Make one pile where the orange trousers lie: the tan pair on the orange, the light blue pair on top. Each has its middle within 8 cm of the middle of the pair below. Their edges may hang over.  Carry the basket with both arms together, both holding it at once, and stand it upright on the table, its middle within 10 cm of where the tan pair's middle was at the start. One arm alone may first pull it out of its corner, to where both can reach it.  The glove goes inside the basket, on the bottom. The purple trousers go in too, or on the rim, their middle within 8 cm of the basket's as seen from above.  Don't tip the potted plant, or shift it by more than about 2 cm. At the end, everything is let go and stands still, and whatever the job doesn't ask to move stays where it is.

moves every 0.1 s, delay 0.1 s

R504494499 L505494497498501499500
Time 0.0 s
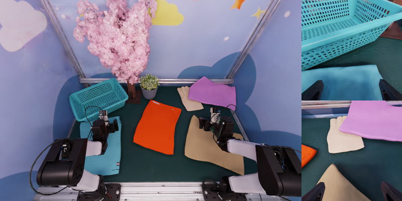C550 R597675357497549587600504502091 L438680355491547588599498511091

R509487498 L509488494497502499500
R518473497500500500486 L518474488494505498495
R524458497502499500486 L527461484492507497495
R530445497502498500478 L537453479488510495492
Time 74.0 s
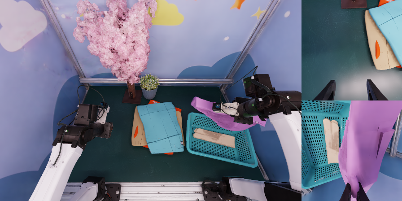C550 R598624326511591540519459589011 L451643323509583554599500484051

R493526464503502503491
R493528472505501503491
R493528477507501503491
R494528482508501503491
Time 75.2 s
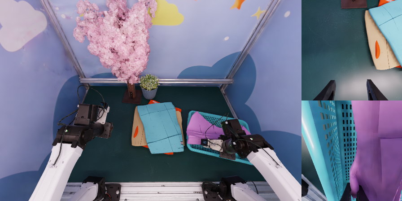C550 R596667307512596527522471593010 L451643323509583554599500484051

R490513490500498506492
R490507489498497506492
R490506487497497506492
R490504486496496506492
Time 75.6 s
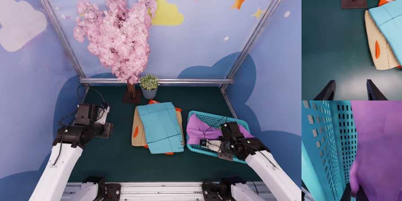C550 R596670308511595530524468592010 L451643323509583554599500484051

R490504486496496505492
R490504486496496505492
R491504485496496506492
R491504485496496506492
R490504486496496506492
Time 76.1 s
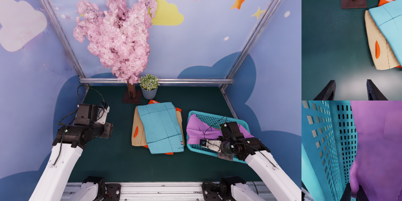C550 R596670308511595530524468591010 L451643323509583554599500484051

R490504486496496506524
R490504486496496506524
R491503486496496505519
R491500489498496505500
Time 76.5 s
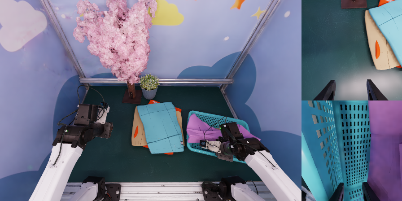C550 R596671307511595529524469592032 L451643323509583554599500484051

R491500489498497505500
R492501491498497505500
R493502491497497504500
R495502492497498503500
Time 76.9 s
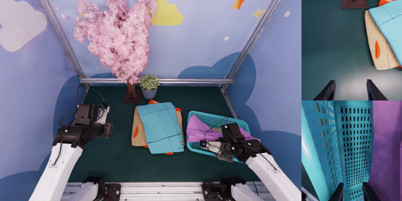C550 R595670306508595531523468592032 L451643323509583554599500484051

R497502493497499502500
R498502494497499501500
R499502495
R499502495
